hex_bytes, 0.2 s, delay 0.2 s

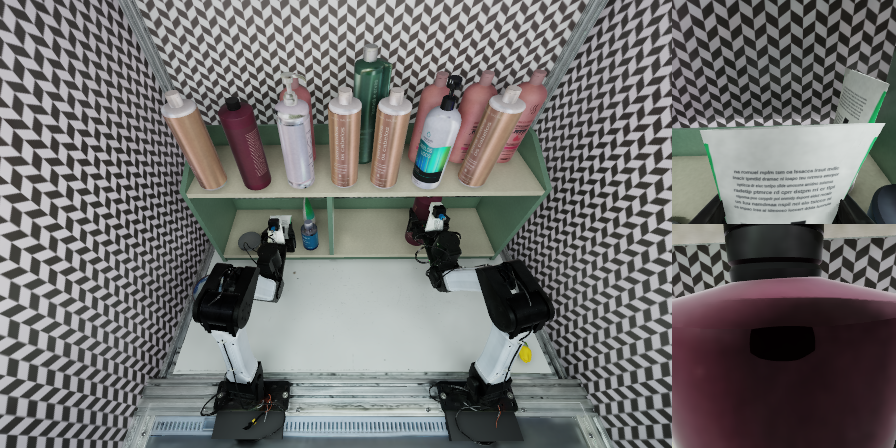R 281 682 605, -7 -10 99, 100 0 7, 77. L -194 732 588, 0 0 100, 100 2 0, 59. Camera 899, -1 78 63, 100 1 0

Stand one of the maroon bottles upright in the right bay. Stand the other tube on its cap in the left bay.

7CF7FE9748008008009BF800800800800800800C99
